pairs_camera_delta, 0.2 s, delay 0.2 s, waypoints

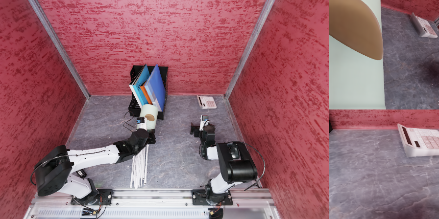R 227 96 934, -1 -51 86, 100 -1 1, 97. L -66 123 831, 41 -33 85, 87 -13 -47, 6. Camera 882, 0 -64 -77

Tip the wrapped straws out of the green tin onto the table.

R: position x=+0 y=+0 z=+0 | L: position x=+25 y=+2 z=-29 rotation rx=-23.3 ry=+7.4 rz=-1.0 grip=-6
